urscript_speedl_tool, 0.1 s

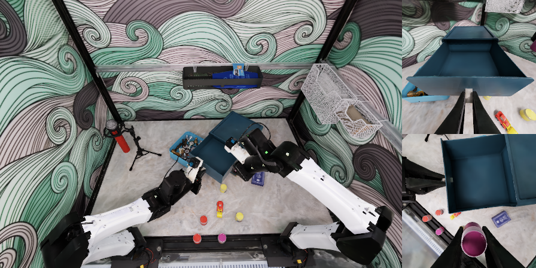R 133 614 356, -34 87 36, 73 0 69, 33. L -4 680 382, 61 31 73, 77 0 -64, 13. Camera 871, -1 76 65, 100 1 0

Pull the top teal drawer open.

speedl(in_tool([0.000, 0.000, 0.000, 0.00, 0.00, 0.00]), a=5) # right
rq_move(255) # right
speedl(in_tool([0.000, 0.000, 0.000, 0.00, 0.00, 0.00]), a=5) # left
rq_move(255) # left
